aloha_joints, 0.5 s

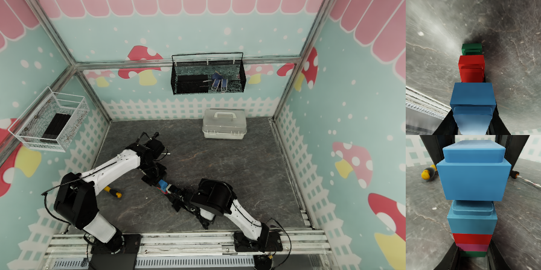R joints 64 132 35 83 6 2, 220 102 18, 52 82 -24, 84 -54 0, 31. L joints -30 97 71 -65 14 -83, 237 127 104, -12 -21 -97, 81 -58 2, 31. Camera -100 -79 898, 62 0 -79, -1 -100 -1
[-0.516, 1.691, 1.247, -1.136, 0.249, -1.442, 0.34, 1.111, 2.310, 0.619, 1.452, 0.113, 0.031, 0.33]

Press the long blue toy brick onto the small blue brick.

[-0.529, 1.686, 1.220, -1.108, 0.246, -1.470, 0.00, 1.111, 2.310, 0.619, 1.452, 0.113, 0.031, 0.00]
